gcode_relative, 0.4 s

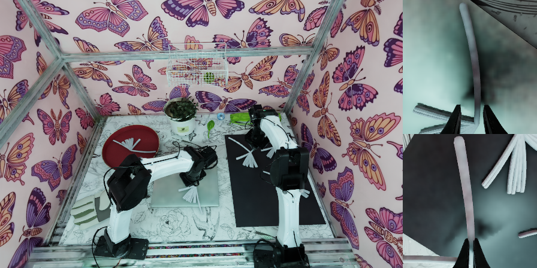R 468 -234 74, 7 -5 -100, -62 -78 -1, 4. L 291 61 34, 15 13 -98, 61 -80 -1, 27. Camera -102 -29 881, 62 6 -78, 8 -100 -2

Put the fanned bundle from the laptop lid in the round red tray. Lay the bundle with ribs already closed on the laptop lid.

T1 G91 G1 X0.3 Y0.1 Z1.2 A-0.1 B0.2 C0.1 S0.0
T2 G91 G1 X-0.9 Y0.8 Z-6.1 A0.4 B0.3 C0.4 S22.3
